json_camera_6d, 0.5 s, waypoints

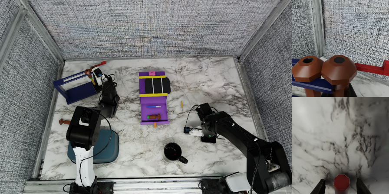R 313 205 899, 18 46 87, 15 -89 43, 41. L -268 -126 930, -59 -73 35, 81 -53 25, 20. Camera 914, 0 -44 -90
{"right": {"position": [0.313, 0.205, 0.899], "rotation": [-0.973, -0.051, 0.223, 0.146, -0.889, 0.434], "gripper": 0.041}, "left": {"position": [-0.268, -0.126, 0.930], "rotation": [-0.005, -0.431, -0.902, 0.810, -0.532, 0.249], "gripper": 0.020}}

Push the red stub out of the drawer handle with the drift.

{"right": {"position": [0.313, 0.204, 0.898], "rotation": [-0.970, -0.058, 0.236, 0.159, -0.888, 0.432], "gripper": 0.000}, "left": {"position": [-0.268, -0.125, 0.933], "rotation": [-0.001, -0.439, -0.899, 0.814, -0.523, 0.254], "gripper": 0.000}}
